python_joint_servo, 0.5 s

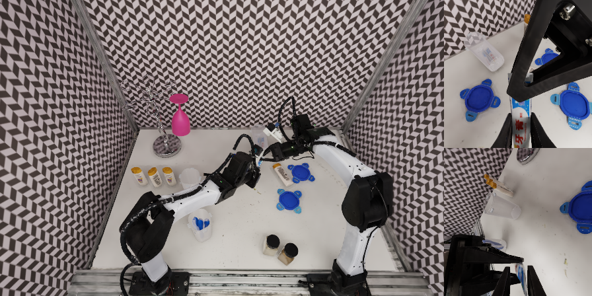R joints 14 113 99 -53 -55 -6, 396 -63 202, 2 85 -53, 54 -46 -71, 15. L joints -45 97 66 0 -4 -2, 369 -37 174, 66 -55 -52, -64 -77 0, 19. Camera -112 75 887, 63 2 -78, 1 -100 -2
right.servo_j([0.249, 1.967, 1.736, -0.928, -0.952, -0.099])
right.gripper.move(0.015)
left.servo_j([-0.781, 1.698, 1.157, 0.001, -0.074, -0.038])
left.gripper.move(0.019)

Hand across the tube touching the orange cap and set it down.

right.servo_j([0.246, 1.967, 1.741, -0.932, -0.951, -0.102])
right.gripper.move(0.002)
left.servo_j([-0.781, 1.698, 1.160, 0.000, -0.074, -0.038])
left.gripper.move(0.034)
